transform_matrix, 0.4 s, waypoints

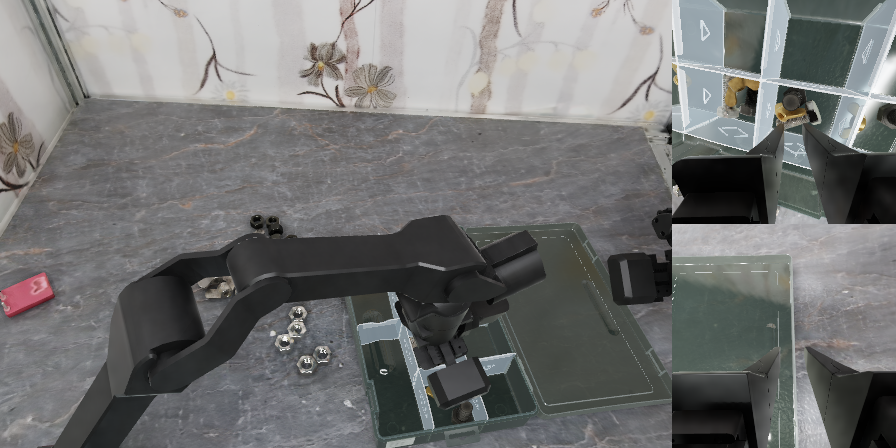R 345 -380 65, 47 24 -85, 24 -96 -14, 22. L 240 -86 51, 24 -3 -97, -89 -41 -21, 17. Camera -120 2 701, 64 5 -76, 8 -100 0
right matrix: 0.852 0.235 0.468 0.345 0.136 -0.962 0.236 -0.380 0.506 -0.138 -0.851 0.065; gripper: 0.022
left matrix: 0.394 -0.886 0.242 0.240 -0.911 -0.412 -0.027 -0.086 0.124 -0.210 -0.970 0.051; gripper: 0.017

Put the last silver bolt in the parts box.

right matrix: 0.852 0.234 0.468 0.345 0.135 -0.963 0.235 -0.380 0.506 -0.137 -0.852 0.065; gripper: 0.023
left matrix: 0.389 -0.889 0.242 0.240 -0.912 -0.408 -0.032 -0.086 0.127 -0.209 -0.970 0.061; gripper: 0.016
